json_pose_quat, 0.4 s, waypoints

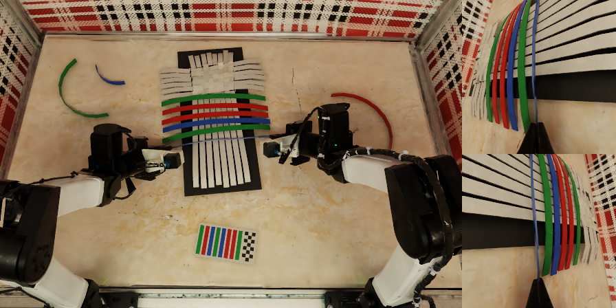R 403 -113 41, 47 67 -57, 77 0 64, 1. L 371 163 37, 56 -60 -57, -77 -12 -62, 1. Camera -2 8 859, 40 -1 -92, -1 -100 1
{"right": {"position": [0.403, -0.113, 0.041], "rotation": [0.016, -0.533, -0.708, -0.462], "gripper": 0.001}, "left": {"position": [0.371, 0.163, 0.037], "rotation": [0.012, -0.591, 0.662, -0.461], "gripper": 0.001}}

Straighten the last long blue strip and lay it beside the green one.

{"right": {"position": [0.409, -0.112, 0.039], "rotation": [0.011, -0.528, -0.710, -0.466], "gripper": 0.000}, "left": {"position": [0.379, 0.169, 0.040], "rotation": [0.029, -0.589, 0.657, -0.470], "gripper": 0.000}}
